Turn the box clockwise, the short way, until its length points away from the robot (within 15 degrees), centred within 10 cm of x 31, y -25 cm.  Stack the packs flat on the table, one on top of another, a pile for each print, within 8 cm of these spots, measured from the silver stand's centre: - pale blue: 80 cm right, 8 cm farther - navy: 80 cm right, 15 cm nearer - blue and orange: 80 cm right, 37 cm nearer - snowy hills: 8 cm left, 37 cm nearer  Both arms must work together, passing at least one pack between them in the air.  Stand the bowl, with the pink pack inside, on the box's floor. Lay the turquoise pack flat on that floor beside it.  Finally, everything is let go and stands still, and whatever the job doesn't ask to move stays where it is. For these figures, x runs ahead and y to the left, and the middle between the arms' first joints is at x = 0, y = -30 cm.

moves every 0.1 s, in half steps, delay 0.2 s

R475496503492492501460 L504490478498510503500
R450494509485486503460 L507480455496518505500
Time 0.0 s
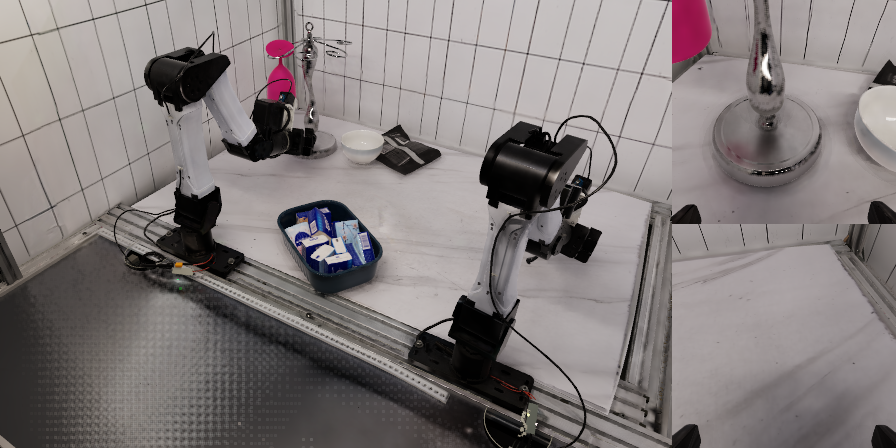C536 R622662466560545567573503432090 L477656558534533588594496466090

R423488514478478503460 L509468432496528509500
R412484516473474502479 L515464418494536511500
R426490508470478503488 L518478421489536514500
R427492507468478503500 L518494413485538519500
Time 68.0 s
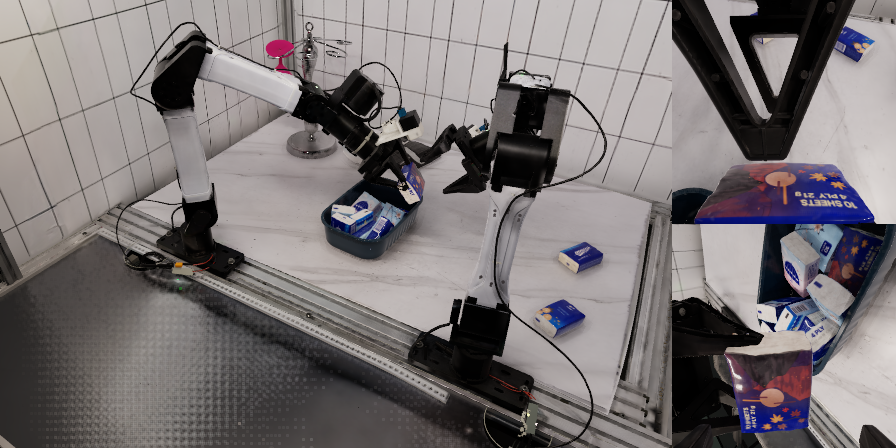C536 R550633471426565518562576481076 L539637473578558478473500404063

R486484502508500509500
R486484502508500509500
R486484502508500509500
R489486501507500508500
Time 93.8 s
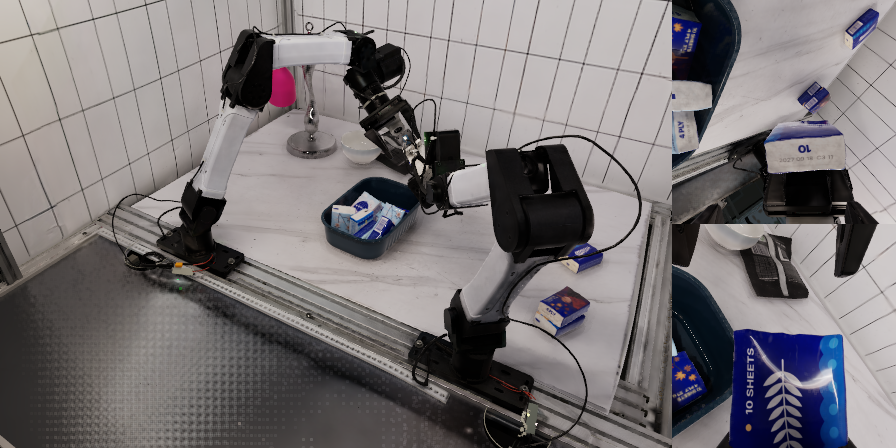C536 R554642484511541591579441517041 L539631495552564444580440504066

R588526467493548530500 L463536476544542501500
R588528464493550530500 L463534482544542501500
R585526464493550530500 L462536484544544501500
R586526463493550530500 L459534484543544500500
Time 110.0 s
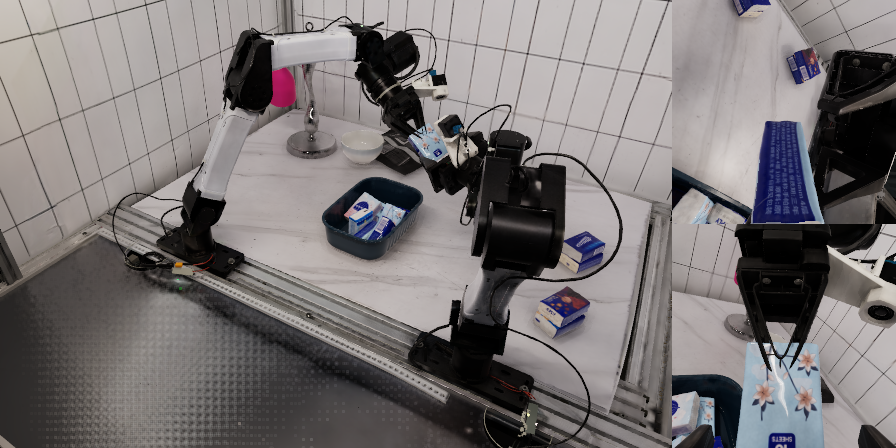C536 R552622479459503591582458539075 L546623488557557441499428430017

L500506500499500502504
hold
L500502500500500500490
hold
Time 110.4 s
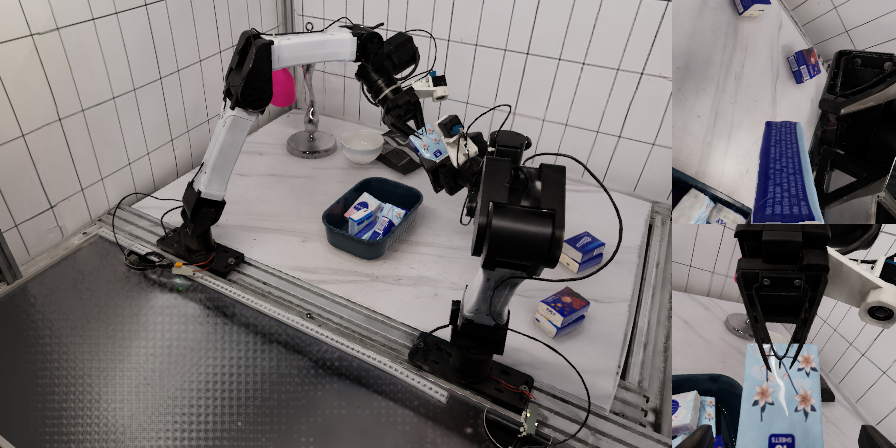C536 R552623479459504591582458539075 L546623488557557441499428430017

R497506510500500503500 L500502500500500500504
R491510521502500504500
R487510530 L500500500500500500490
R483500532508500503500
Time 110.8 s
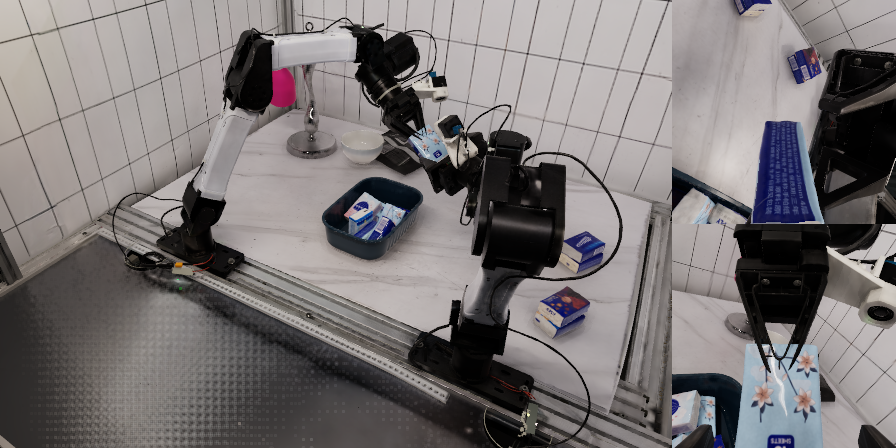C536 R552624480458504591582459540075 L546623488557557441499428430017

R490488530510502503500 L500498500500500500504
R496484525510504503500
R499484522508506503500 L500500500500500500490
R495486519505506504500
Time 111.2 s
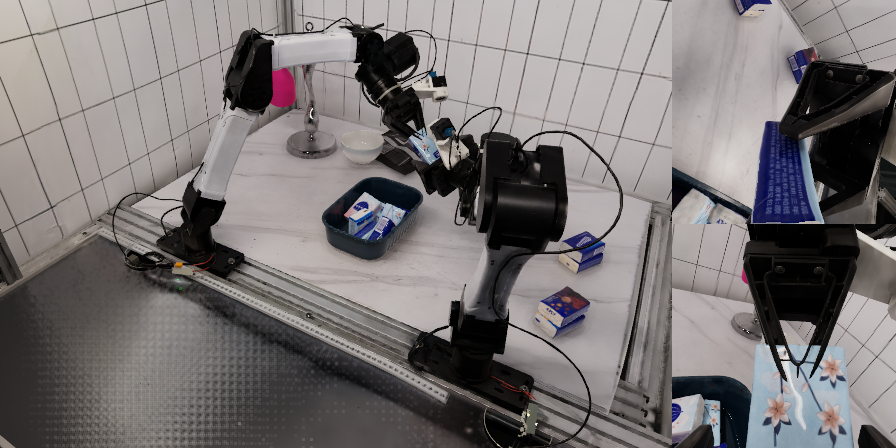C536 R549626484456504590581459542075 L546623488557557441499428430017

R495488519505504504500 L500500500500500500504
R497492520502504504500
R499496522502504504500 L500500500500500500490
R499496514
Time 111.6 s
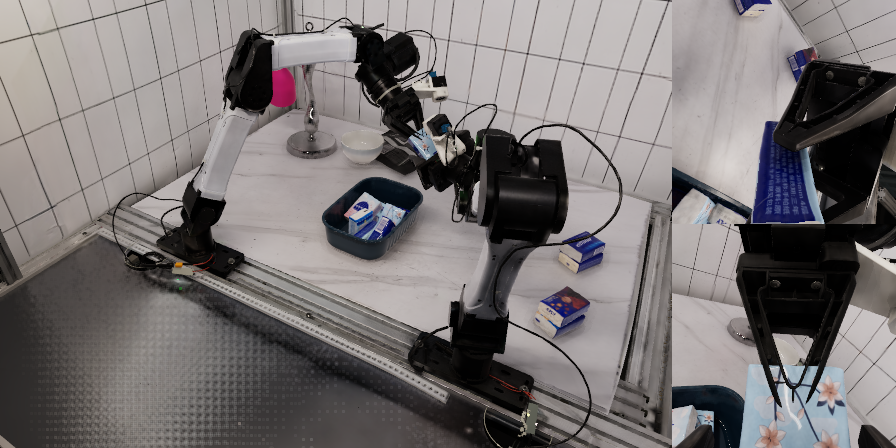C536 R547625486456503590581458541075 L546623488557557441499428430017

R500496510 L500500500500500500504
R502496504
R502496504 L500500500500500500490
R502496504
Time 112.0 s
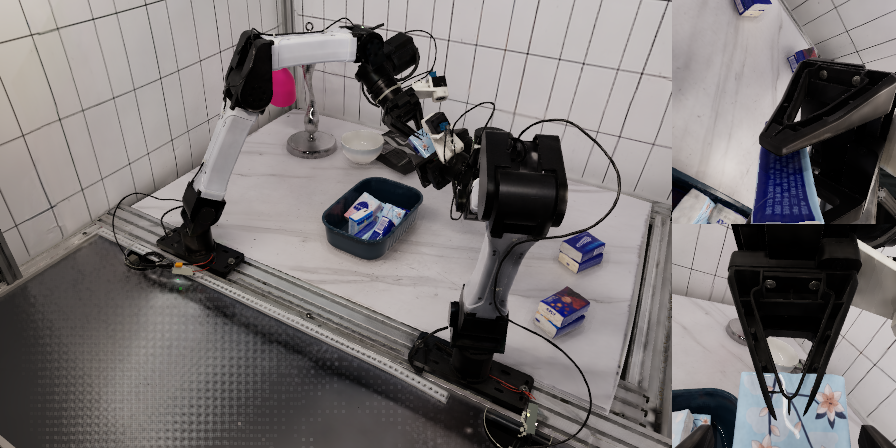C536 R547625488456503590581458541075 L546623488557557441499428430017

R502496504 L500500500500500500504
R502498504
L500500500500500500490
hold
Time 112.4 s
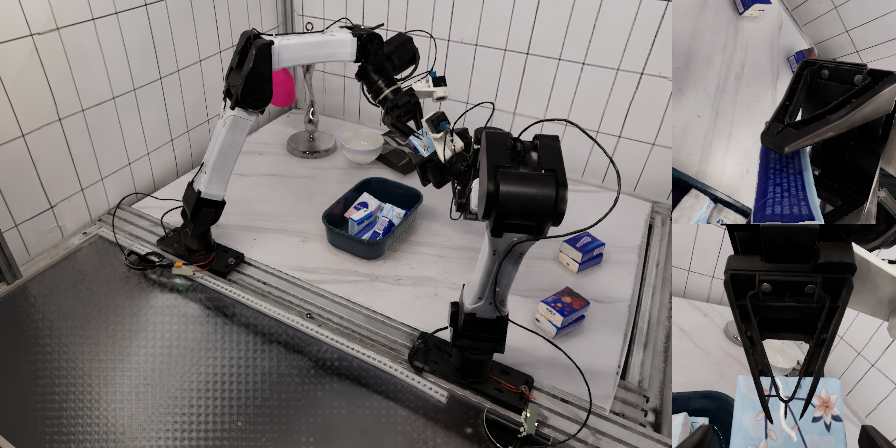C536 R547625488457501590582459540075 L546623488557557441499428430017

L500500500500500500504
hold
L500500500500500500490
hold
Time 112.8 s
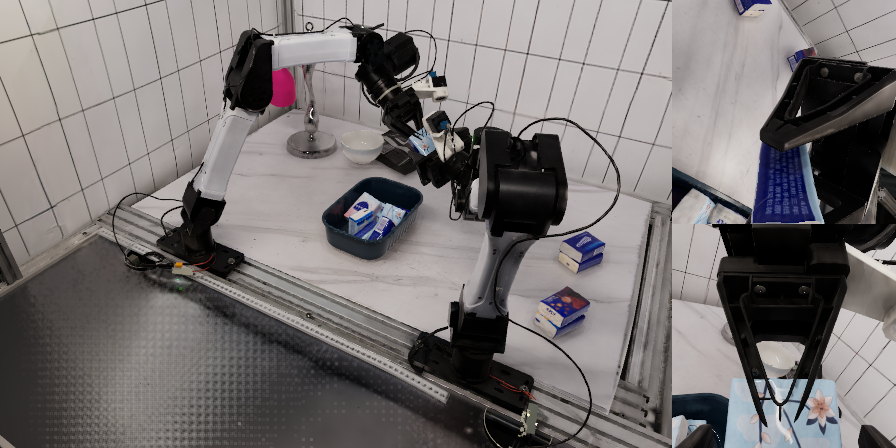C536 R547624489458501591583459539075 L546623488557557441499428430017

R498502499498500499460 L500500500500500500504
R498502499498500499460
R498502499498500499477 L500500500500500500490
R501502498500500500495
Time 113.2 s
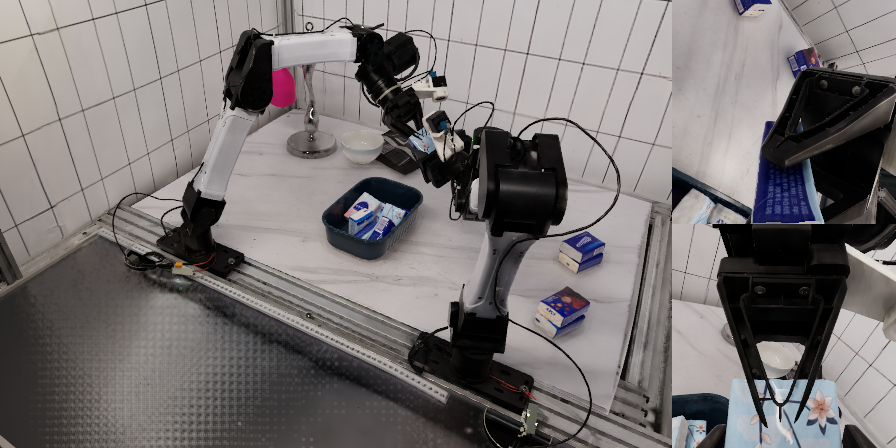C536 R547624489457501590583459539049 L546623488557557441499428430017

R501502498500500500495 L498500499500502500504
R501502498500500500495
R501500498500500500505 L498500499500500500490
hold
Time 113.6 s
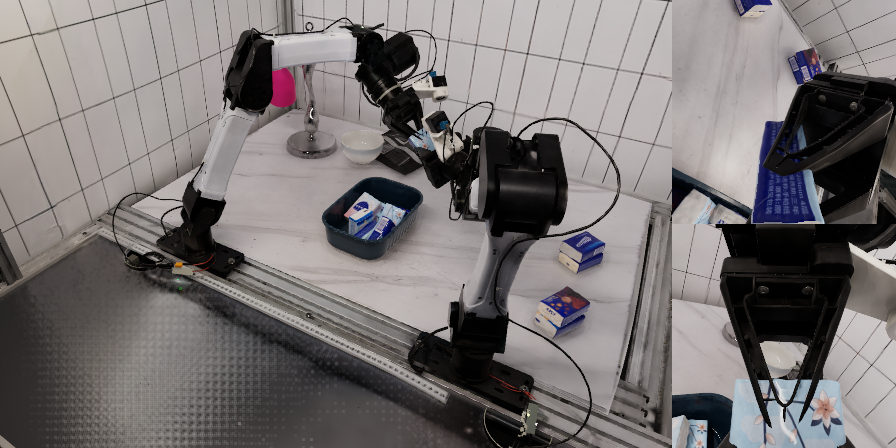C536 R547624489457501590582459539040 L546623488557557441499429430017

L498500499500500500504
hold
L498500499500500500526
L498500499500500500526
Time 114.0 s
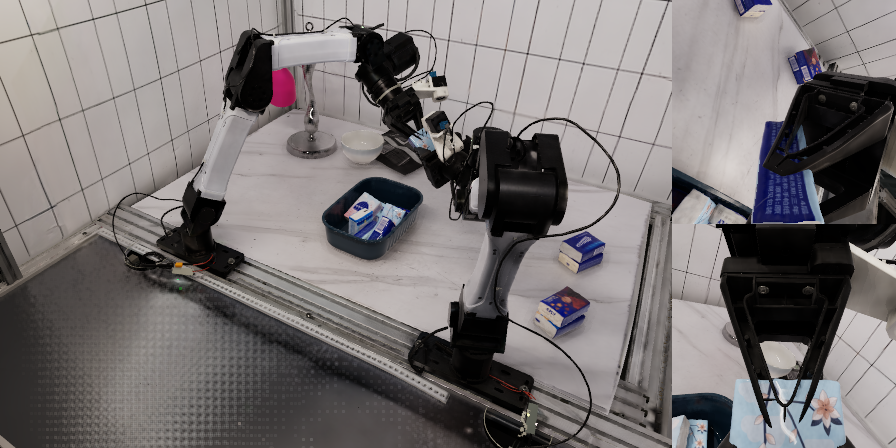C536 R547624489457501590582459539040 L546623488557557441499429430017

L498498499499500502516
hold
hold
L503496500
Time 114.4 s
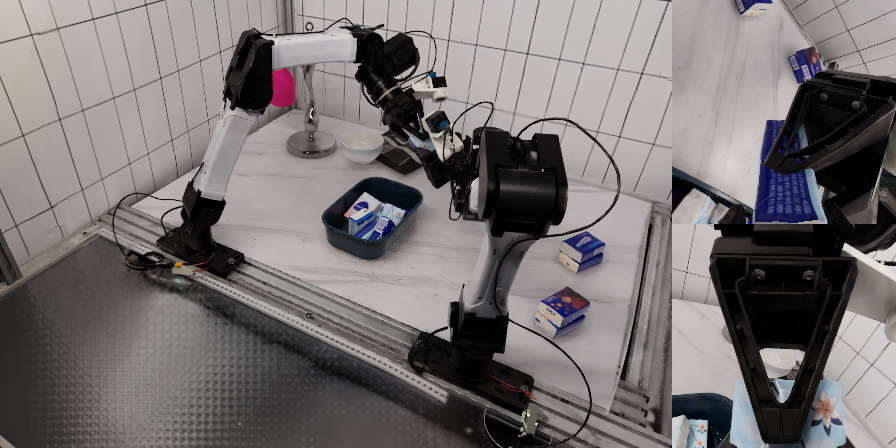C536 R547624489457501590582459539040 L546624488557557441499428430042

L489482514
L477470527
L452464536506500495500
L432470539512500494500
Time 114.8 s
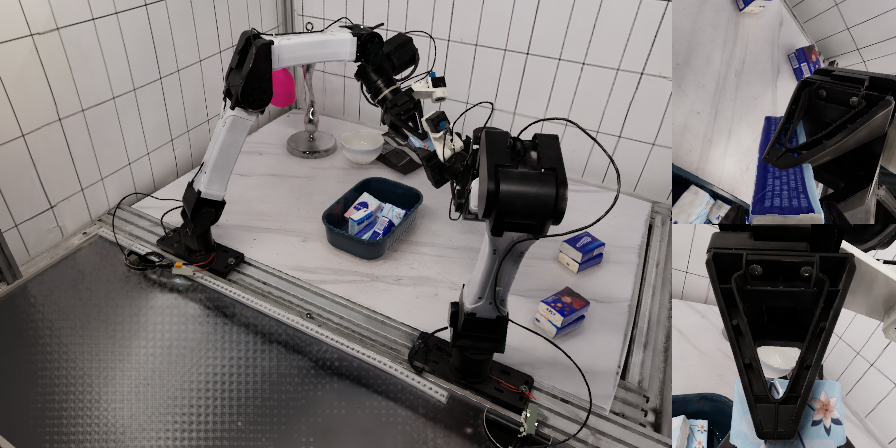C536 R547624489457501590582459539040 L545623488556558441499429430042

L433480525512502497500
R523510503496506502500 L425488506522502491500
R547518508491514506500 L418500495533502490500
R548520509491514506500 L432510496529502492500
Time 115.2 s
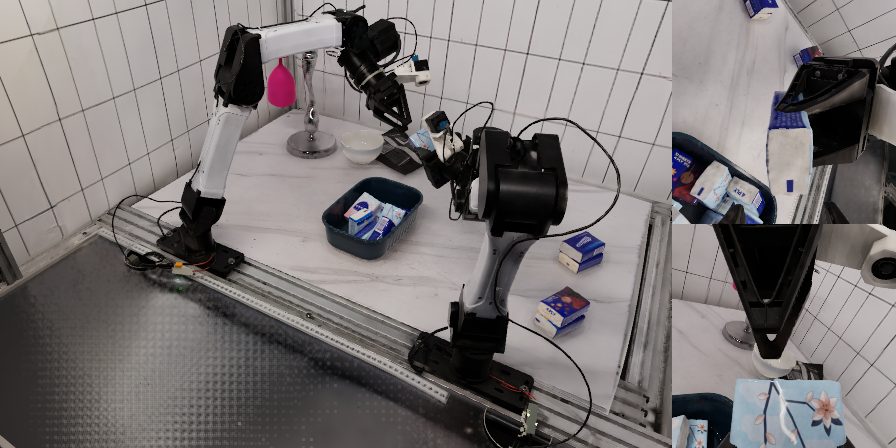C536 R547624489457501590582459539040 L537617494559559445498432426042

R559530512487516507500 L446504509534500488500
R569538515483520509500 L455510516535500487500
R581544519480522513500 L447522513534498491500
R585542520479524514500 L443516512537498488500
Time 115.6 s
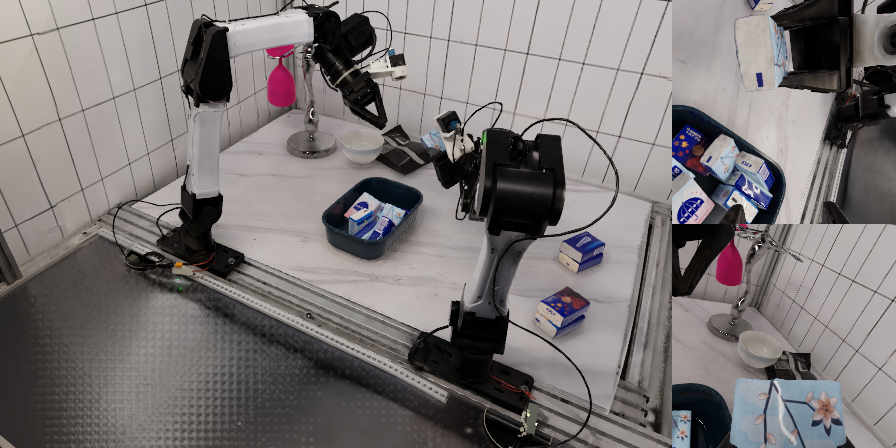C536 R555626490465503593586462534040 L524616491561562451494442419042

R586536523480524513500 L442510513538498486500
R587530524483524512500 L442510513538498486500
R589530525483526512500 L443510515538498486500
R592534525482526514500 L445514513537498488500
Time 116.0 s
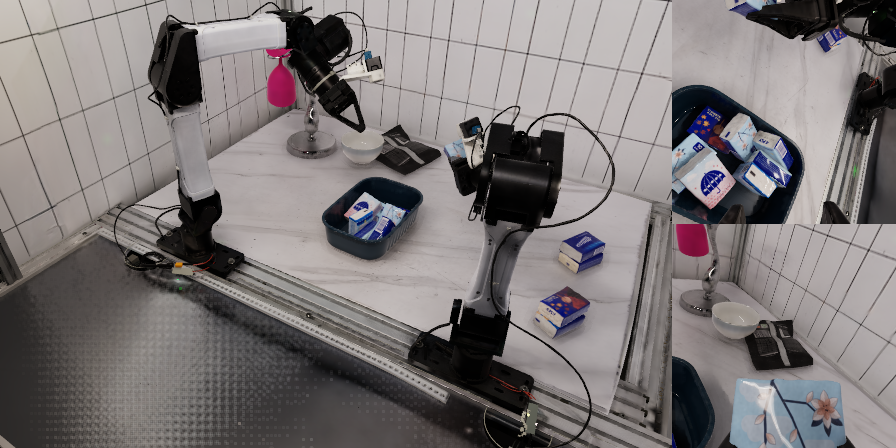C536 R568633491476511597592470526040 L513618490565566461491456411042

R592534525482526514500 L445514513539498489500
R593534523483526512500 L445514513537498491500
R593536523481526511500 L443514515537498491500
R593538521480526513500 L442514513536498490500
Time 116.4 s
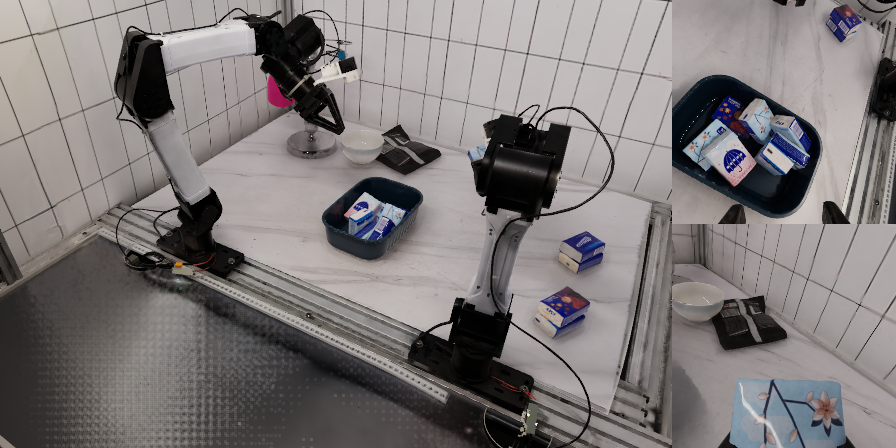C536 R582637494488518598596477516040 L503619490569567473489472404042

R593538521480528513500 L447516513533498493500
R593540521480528513500 L453514512530498493500
R593542521480528513500 L459514511528498493500
R595542520480528513500 L475514513520498497500
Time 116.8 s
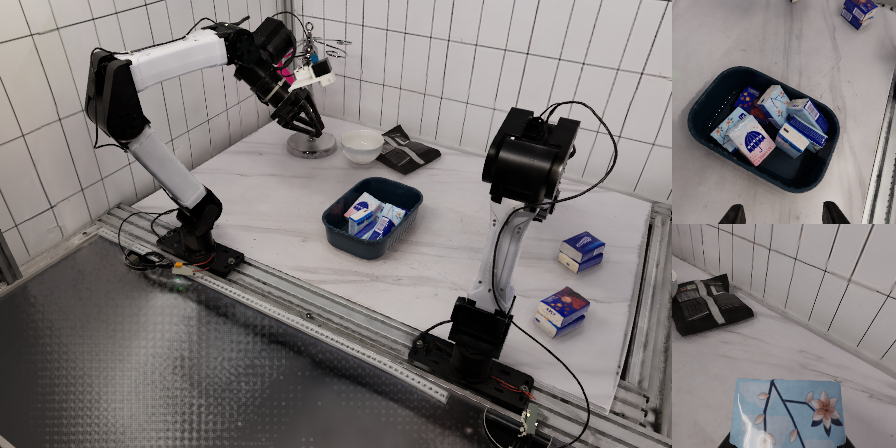C536 R596642497500525597599483504040 L493619489574566485489489401042

R595542517480528513500 L490512513513500500500
R595542517480528513500 L502510514
R595544515481528515500 L503514515
R595546515479528514500 L502514514
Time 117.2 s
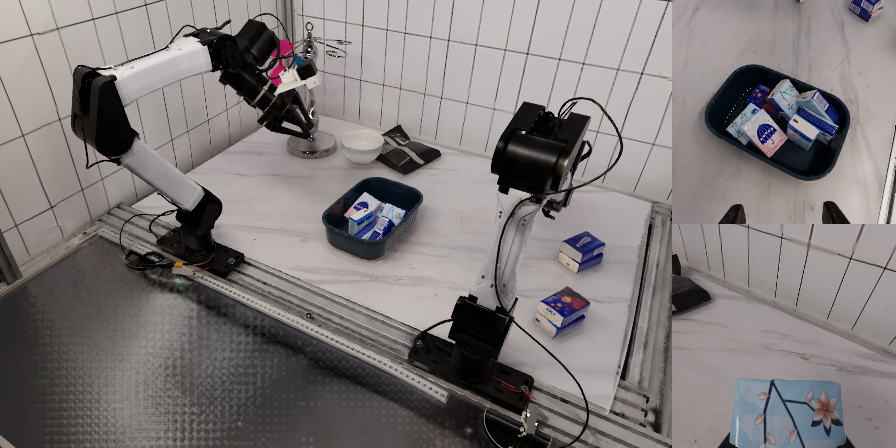C536 R610647500511534593599489492040 L488619489576564491488499401042

R593548513479528514500 L503514512
R593550513479528514500 L504512511
R591550512479528514500 L504506508
R593552511478528516500 L502502504
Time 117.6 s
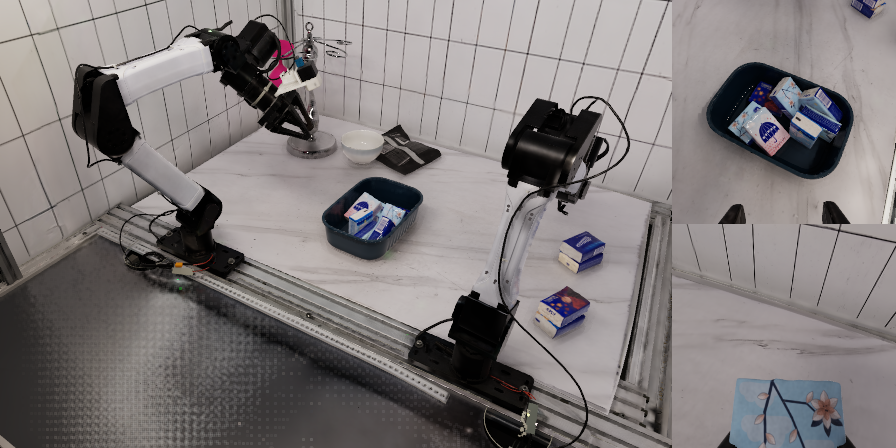C536 R624651502522542588598493479041 L488620490575565491488500401042

R593552511478528516500
R592552508478528516500
R591556507478528516500
R585566504478528516500
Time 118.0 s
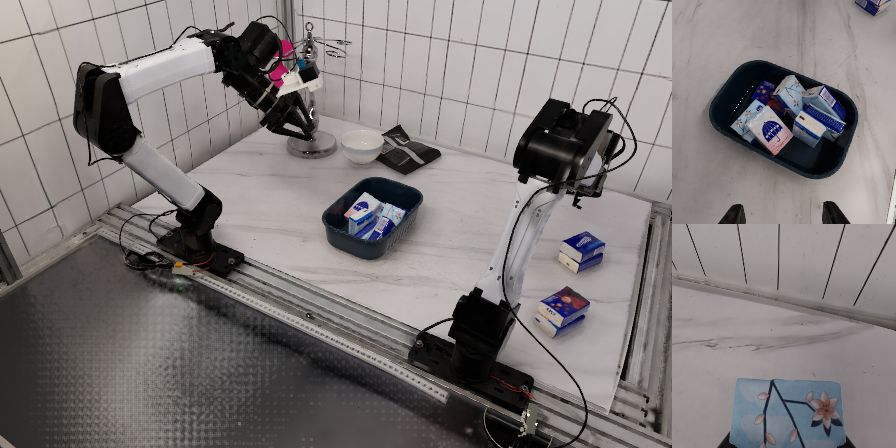C536 R638656505530551581594496467041 L488621491575565492489501401042

R577570501479526514500
R564570499480522513500
R552562497483518512500
R535558497488512509500
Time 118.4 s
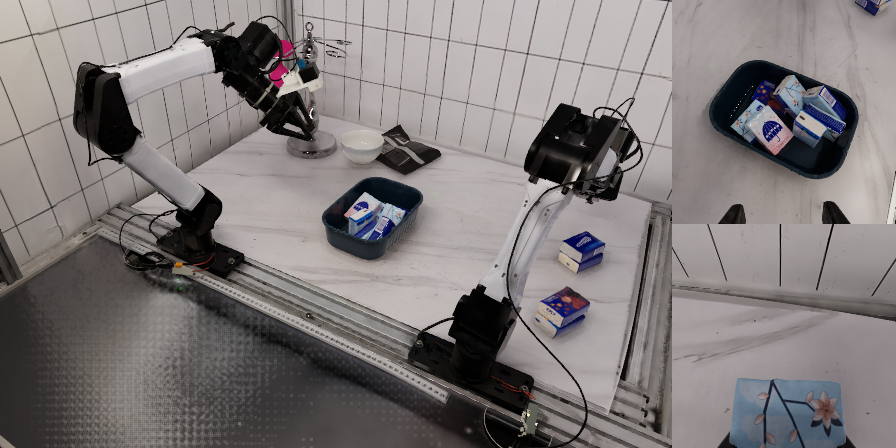C536 R651662508537559572590498456041 L488621491575565492489501401042

R522552497491508506500
R515550497494506505500
R513546500495506504500
R514538501
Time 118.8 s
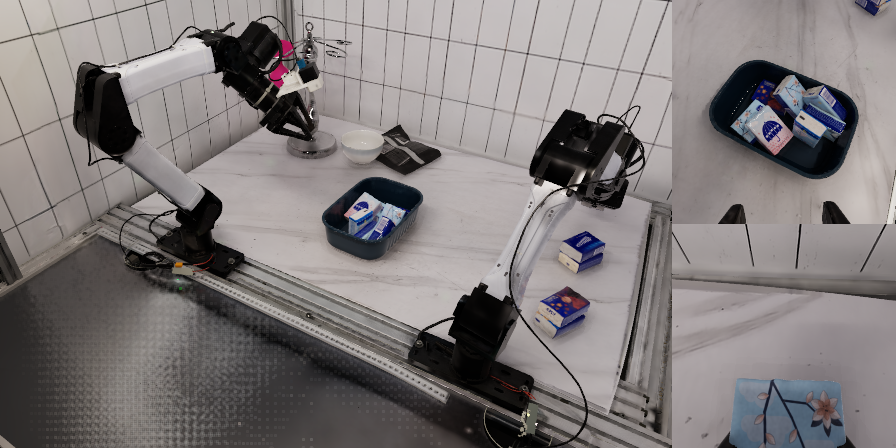C536 R655669507538564567587499451041 L488621491575565492489501401042

R515532504
R516530505
R518528506
R518524506
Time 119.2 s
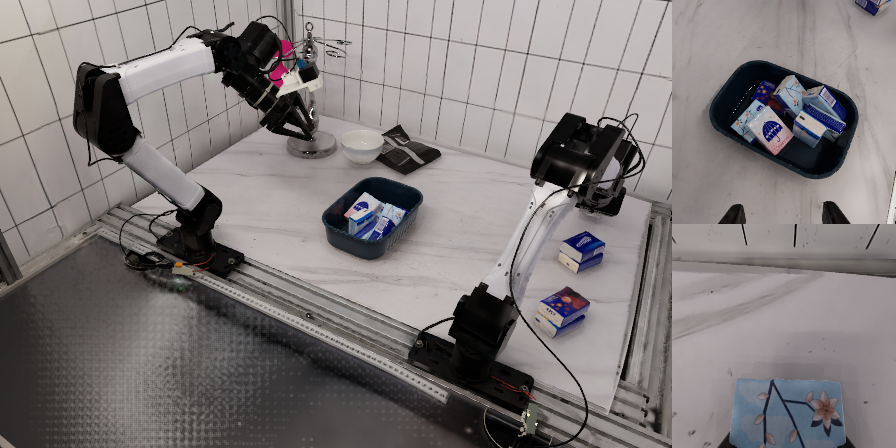C536 R655673507538566565587500450041 L488621491575565492489501401042

R518518506
R518510506
R515508507
R515508507
